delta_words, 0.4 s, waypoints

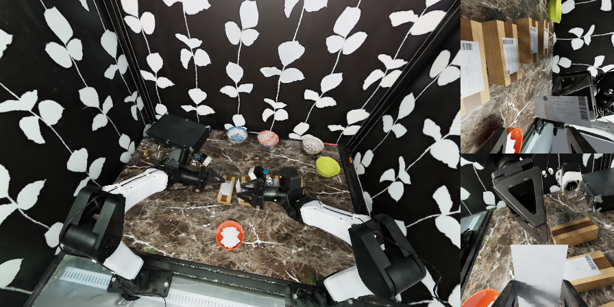R 63 641 353, -93 27 24, 31 24 92, 40. L -25 643 382, 92 40 2, 40 -91 -6, 60. Camera 797, 2 77 64, 100 -3 0

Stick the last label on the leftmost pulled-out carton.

R left 9 up 15 away 5 tipaway 13 ccw 10 tipleft 10 close 13 L right 11 up 17 near 7 tipnear 5 cw 4 tipright 19 close 1
